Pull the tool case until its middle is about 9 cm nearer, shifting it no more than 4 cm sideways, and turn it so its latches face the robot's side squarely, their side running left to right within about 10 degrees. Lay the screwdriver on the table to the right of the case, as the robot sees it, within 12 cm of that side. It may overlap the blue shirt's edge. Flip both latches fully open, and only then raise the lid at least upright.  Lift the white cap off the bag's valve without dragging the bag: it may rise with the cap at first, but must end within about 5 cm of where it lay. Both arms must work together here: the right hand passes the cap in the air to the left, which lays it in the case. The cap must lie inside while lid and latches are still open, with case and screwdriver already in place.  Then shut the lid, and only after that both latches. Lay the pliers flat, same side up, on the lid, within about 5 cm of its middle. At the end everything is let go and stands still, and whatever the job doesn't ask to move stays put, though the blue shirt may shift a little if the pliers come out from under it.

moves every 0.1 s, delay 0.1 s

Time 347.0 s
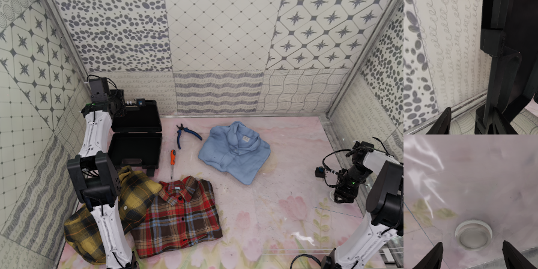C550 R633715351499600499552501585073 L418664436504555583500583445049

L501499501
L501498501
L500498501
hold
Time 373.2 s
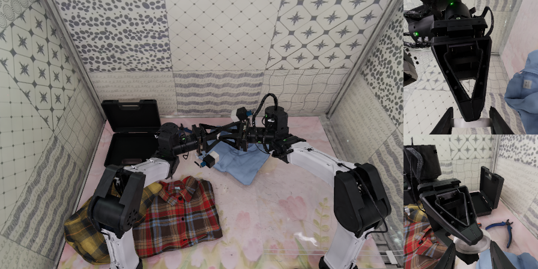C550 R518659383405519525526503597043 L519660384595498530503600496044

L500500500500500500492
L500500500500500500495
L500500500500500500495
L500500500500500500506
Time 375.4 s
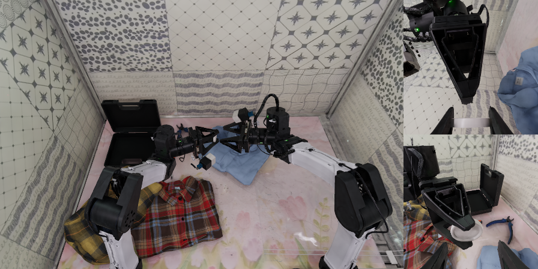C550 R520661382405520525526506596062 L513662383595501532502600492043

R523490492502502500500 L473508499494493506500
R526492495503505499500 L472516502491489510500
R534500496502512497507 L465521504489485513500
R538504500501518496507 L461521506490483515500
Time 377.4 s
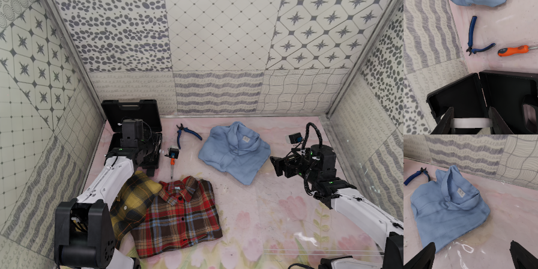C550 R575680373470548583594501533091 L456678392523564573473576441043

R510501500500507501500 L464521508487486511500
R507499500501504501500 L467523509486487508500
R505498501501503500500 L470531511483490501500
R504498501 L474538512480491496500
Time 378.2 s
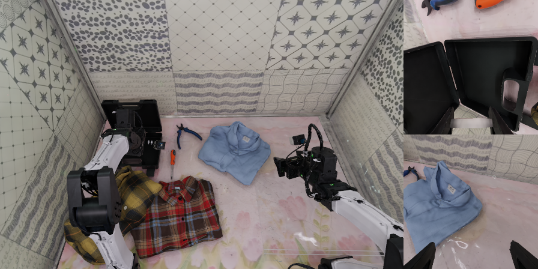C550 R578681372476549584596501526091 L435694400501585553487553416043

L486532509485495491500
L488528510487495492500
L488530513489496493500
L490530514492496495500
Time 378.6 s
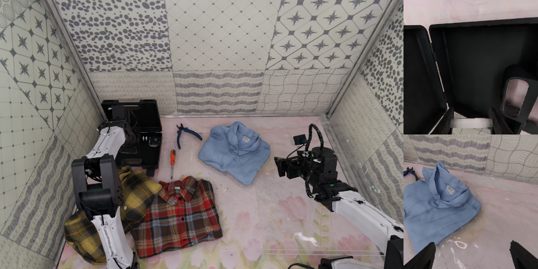C550 R579681372477549584597501525091 L428701404501590544495544410043

L494528519496498496500
L497529519499499497500
L500528516
L502524516
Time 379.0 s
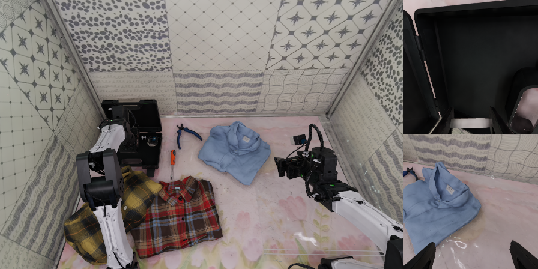C550 R579681372477549584597501525091 L425709408501592540499540408043

L502519514
L503517513
L503516511
L503516510
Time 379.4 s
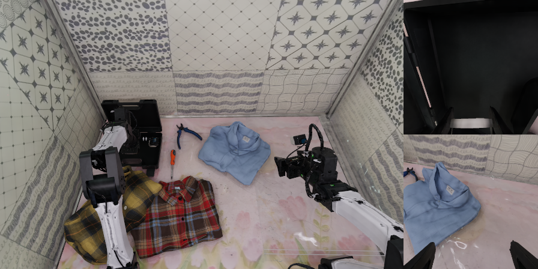C550 R579681372477549584597501525091 L425713411501591541500541409043

L504517509
L504514507499502498500
L504514505498502497500
L505514503497502497500
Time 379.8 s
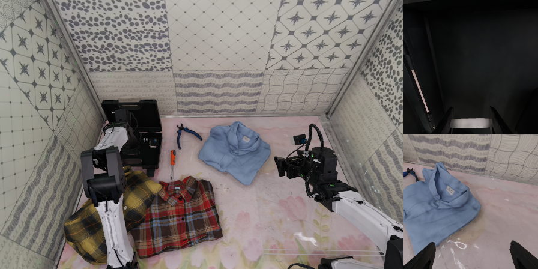C550 R579681372477548585597501525091 L425716412501591541500541409043

L505514502497502497500
L505514501497502497500
L505513500497502497500
L505512500497502497500
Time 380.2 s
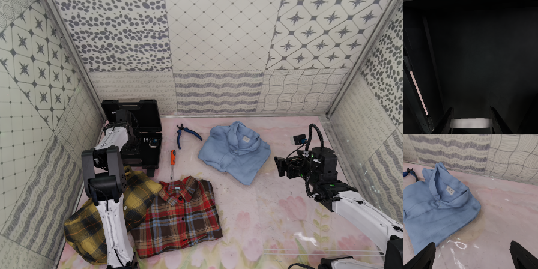C550 R579681372477548585597501525091 L425716412501591541500541409043

L505511501497502497500
L505511501498502497500
L505510500498501498500
L504507498
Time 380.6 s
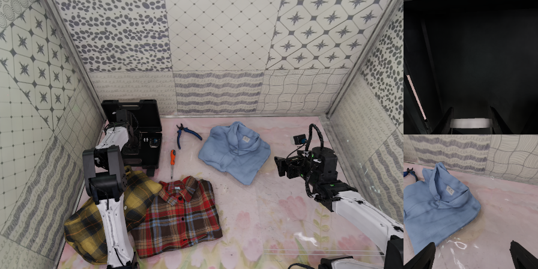C550 R579681372477548585597501525091 L425718413502592540500540408043

L503503499
L502501499
L501501499
hold
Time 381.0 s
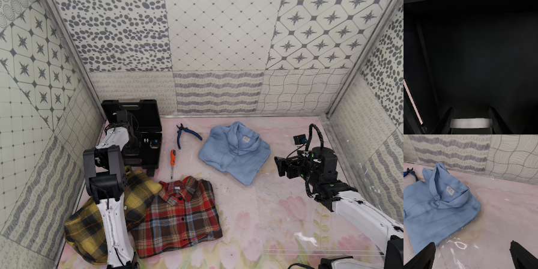C550 R579681372477548585597501525091 L426719412503592539500539408043

hold
L500501499499500500514
L500501499499500500512
L500501500500500500507
hold
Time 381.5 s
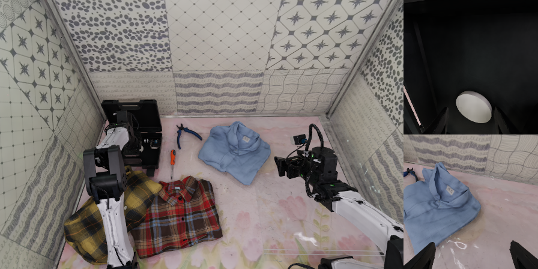C550 R579681372477548585597501525091 L426719412503592538500538408055

hold
hold
hold
hold
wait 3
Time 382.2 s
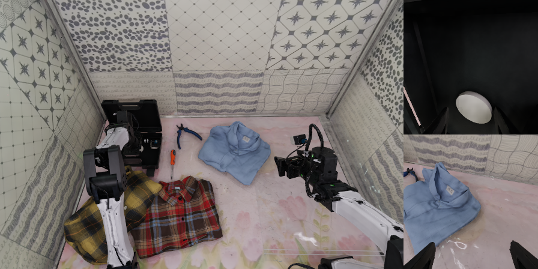C550 R579681372477548585597501525091 L426719412503592539500539408055

hold
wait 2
L501494492497500499500
L502488486495500499500
L503470484497501499500
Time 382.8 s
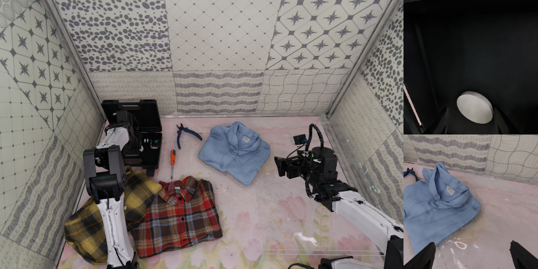C550 R579681372477548585597501525091 L426720412503592538500538407055

L502449486500501499500
L501428496511501499511
L501414508521501500511
L500414511526501500514
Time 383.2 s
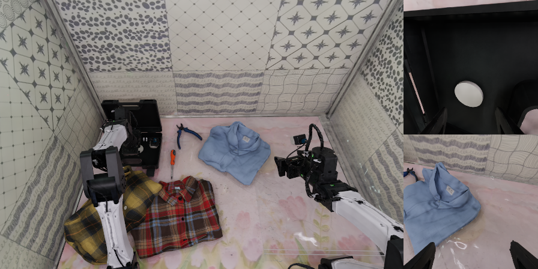C550 R579681372477548585597501525091 L427710409505592538500538408062

L500424508526501500508
L499435503524500500512
L498440501523500500509
L497443498519499500507
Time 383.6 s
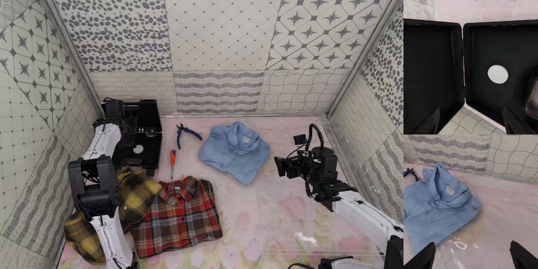C550 R579681372477548585597501525091 L428690411505581558499558419078

L497445497516498500500
L496450506510498500500
L496457514506498500500
L496465526504498500500
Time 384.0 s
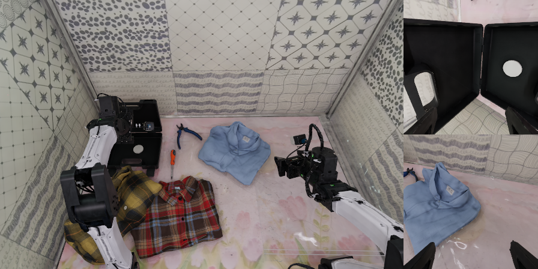C550 R579681372477548585597501525091 L427676411505573568499568427083

L497479532
L499499530
L498508525496498500500
L501507515497499500500
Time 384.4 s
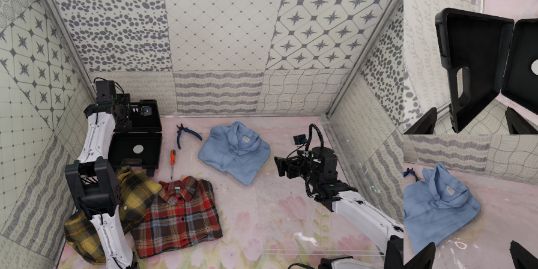C550 R579681372477548585597501525091 L425668423504569572500572431083

L501502512
L501498512
L500497515
L500500512
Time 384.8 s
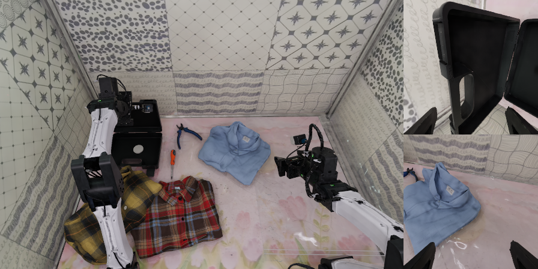C550 R579681372477548585597501525091 L426670428505570571500571429083

L501502507
L501500505500498501500
L500496507502498501500
L500494509503499501500
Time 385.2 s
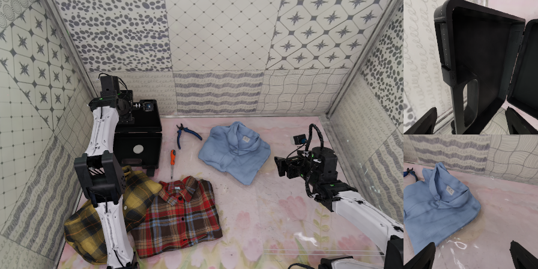C550 R579681372477548585597501525091 L426671430505571570500570429083

L499493511503499501500
L499494510503499501500
L500496506
L500497503
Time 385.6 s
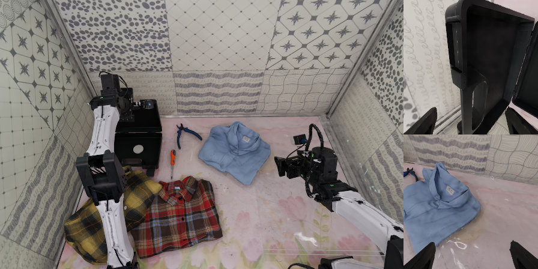C550 R579681372477548585597501525091 L426670433505569572500572431083

L500497502
L500497502
L500497502
L500497502
L500497502
L499498502
L499499502
hold
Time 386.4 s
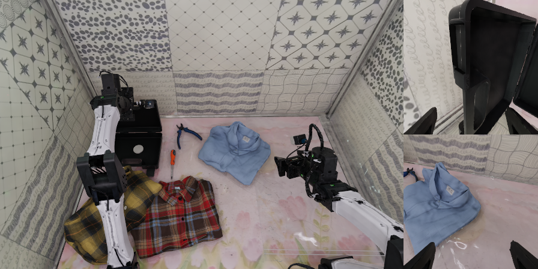C550 R579681372477548585597501525091 L426669433504569572500572431083

hold
hold
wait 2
L500499504503500500500
L499498507505500501500
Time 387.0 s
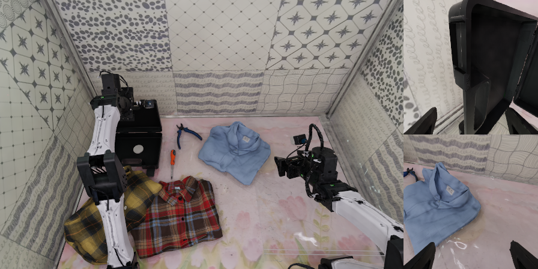C550 R579681372477548585597501525091 L426669434504569573500573431083

L499509507505500501500
L500521504503500501500
L500526496
L501517491502500500500
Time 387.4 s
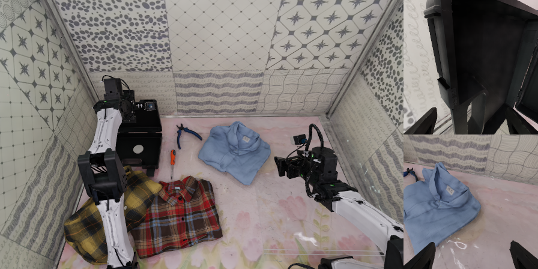C550 R579681372477548585597501525091 L425677435503568573500573432083

L501502483503500500488
L501495474502500500488
L501499465499501500476
L500504461497501499483
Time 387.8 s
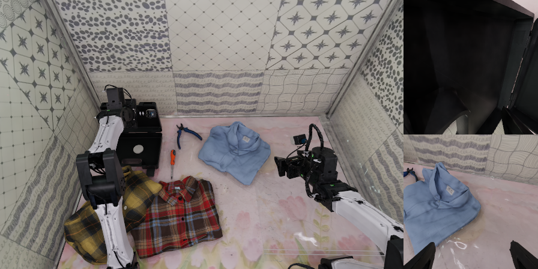C550 R579681372477548585597501525091 L426681432503566575500575434068

L500504459496501499483
L501502459497502499491
L500495459502502500500
L499494457504501499500
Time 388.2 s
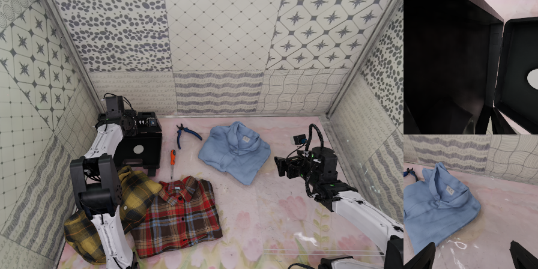C550 R579681372477548585597501525091 L427684421503568573498573432047

L498500457505501499500
L497505459505500499500
L497513467506500499500
L498518473505500500500
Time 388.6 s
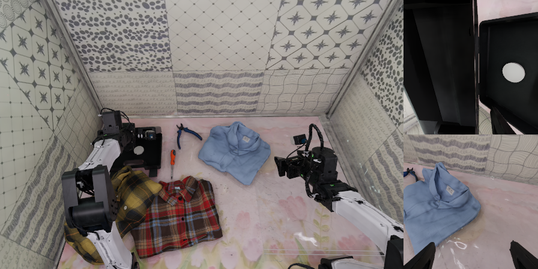C550 R579681372477548585597501525091 L427689408503568573499573432047

L498511483505501500500
L497511485505501500500
L496511486505501501500
L496507487504501501500
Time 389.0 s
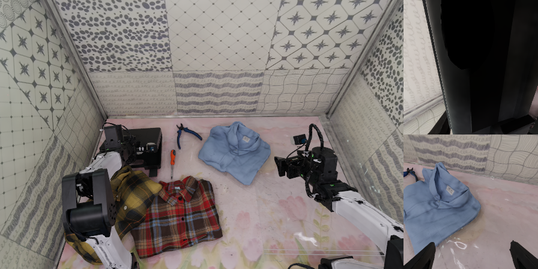C550 R579681372477548585597501525091 L427698401504568573500573432047

L497515483499501501506
L497524477495500501506
L498528470491500500507
L498525468490500500500
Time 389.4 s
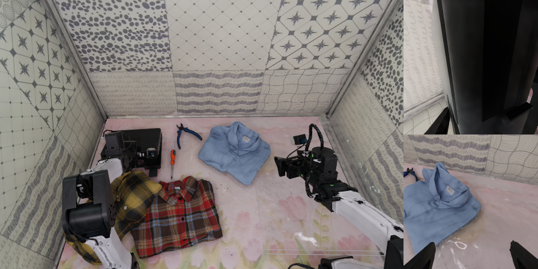C550 R579681372477548585597501525091 L427703398504568573500573432053

L499522461488501500505
L499518457487501500500
L500511452485501500515
L501498456486500500514
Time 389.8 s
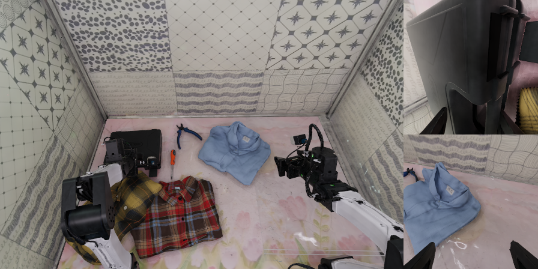C550 R579681372477548585597501525091 L427709390504574567501567426062

L500484463486500500514
L499472470487501500507
L496464486493501501500
L494460498500501502500
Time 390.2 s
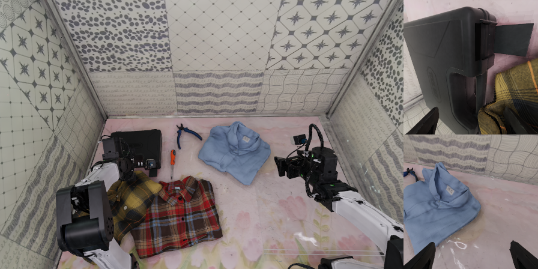C550 R579681372477548585597501525091 L428703384505580560501560420079

L496476495
L497490490
L497496488497501501500
L497495490
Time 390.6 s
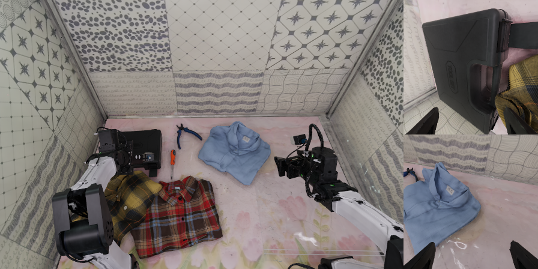C550 R579681372477548585597501525091 L427697385504579561501561421079

L497494491
L497493493
L497493494
L499495496
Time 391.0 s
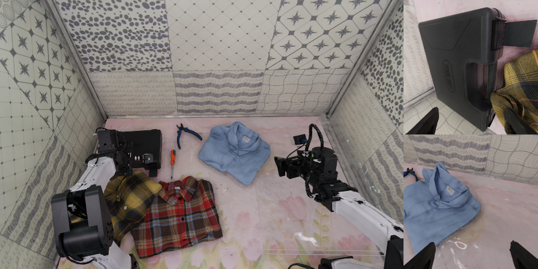C550 R579681372477548585597501525091 L427696384504580560500560420079

L500498498
hold
hold
hold
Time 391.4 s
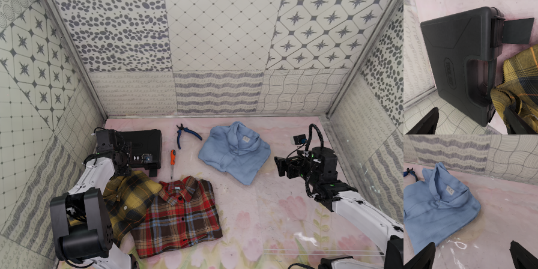C550 R579681372477548585597501525091 L426695383504580560499560420079

hold
L495500498501500498510
L489499497501500497510
L476498495503499498510
L468496494504499498505
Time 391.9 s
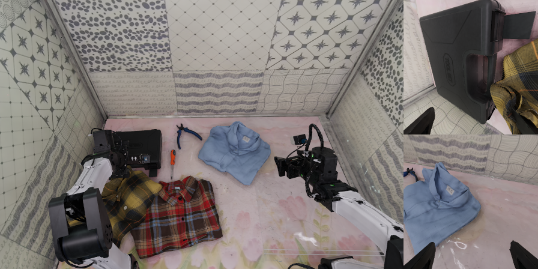C550 R579681372477548585597501525091 L423695382503580560501560420089

L467495495505499499500
L471500496506500500500
L479504499506502500500
L485508499505502500500
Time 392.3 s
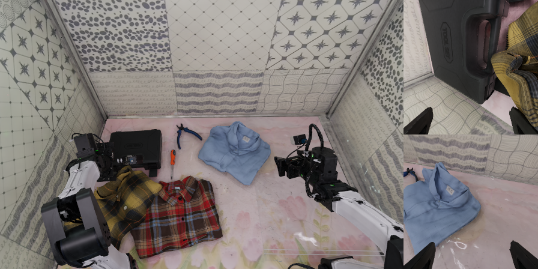C550 R579681372477548585597501525091 L410694380500578563505563422093

L489512498503502500500
L495512499502502499500
L498514499500502499500
L500516498499502498500
